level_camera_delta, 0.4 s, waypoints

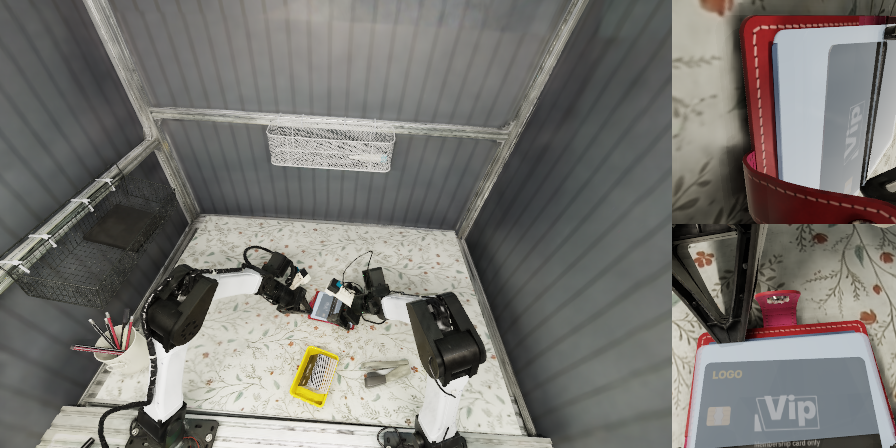R 21 816 427, -73 64 24, 32 1 95, 84. L -65 828 420, 72 68 -12, 65 -73 -20, 0. Camera 843, 2 71 70, 100 -3 0

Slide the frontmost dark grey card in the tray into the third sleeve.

R495503502501500500497 L497508500499499504500
